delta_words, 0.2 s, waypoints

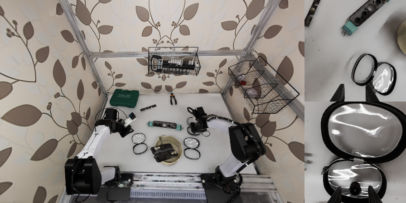R 282 850 465, -2 96 29, 100 1 3, 34. L -171 738 419, 49 80 35, 59 -1 -81, 28. Camera 887, -3 75 66, 100 4 0

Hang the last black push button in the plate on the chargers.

R right 1 down 16 near 6 tipnear 3 open 1 L right 0 tipaway 0 close 1
